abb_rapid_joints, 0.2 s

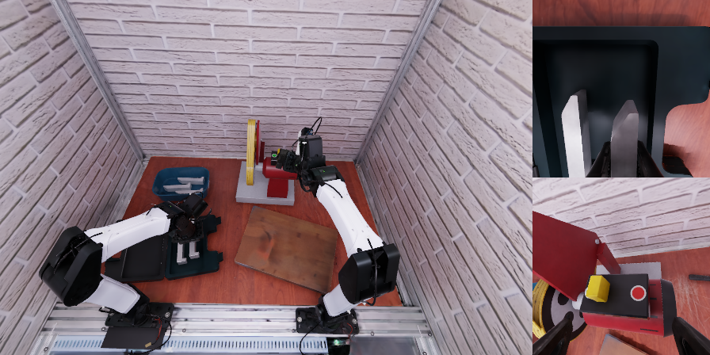R joints 16 88 87 -30 0 19, 451 -177 310, 81 23 -54, 8 -96 -28, 87. L joints -31 85 53 -48 -9 -43, 252 183 65, 21 4 -98, 22 -98 0, 19. Camera -132 -80 887, 65 -1 -76, 2 -100 3
T_ROB_R: MoveAbsJ [15.8,88.2,87.2,-30.4,-0.1,19.4], vmax, fine, tool0;
T_ROB_R: g_MoveTo 87.0;
T_ROB_L: MoveAbsJ [-30.6,85.5,53.2,-48.2,-8.9,-42.8], vmax, fine, tool0;
T_ROB_L: g_MoveTo 19.1;

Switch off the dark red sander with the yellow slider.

T_ROB_R: MoveAbsJ [16.3,93.2,88.5,-27.9,0.9,19.7], vmax, fine, tool0;
T_ROB_R: g_MoveTo 87.3;
T_ROB_L: MoveAbsJ [-30.5,87.1,49.5,-42.8,-8.8,-42.8], vmax, fine, tool0;
T_ROB_L: g_MoveTo 0.0;
